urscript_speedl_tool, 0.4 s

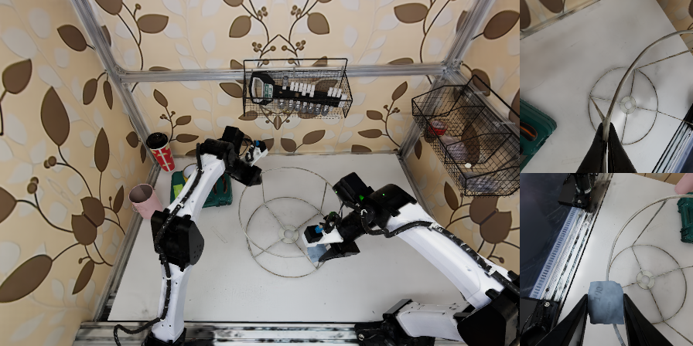R 130 661 299, -59 80 -13, -27 -4 96, 43. L -35 682 561, 51 83 21, 70 -26 -66, 3. Camera 879, -3 75 66, 100 4 0

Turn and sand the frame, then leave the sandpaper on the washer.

speedl(in_tool([-0.020, 0.010, -0.012, 0.01, 0.06, -0.01]), a=5) # right
rq_move(255) # right
speedl(in_tool([0.002, -0.001, -0.001, 0.01, 0.01, 0.01]), a=5) # left
rq_move(255) # left
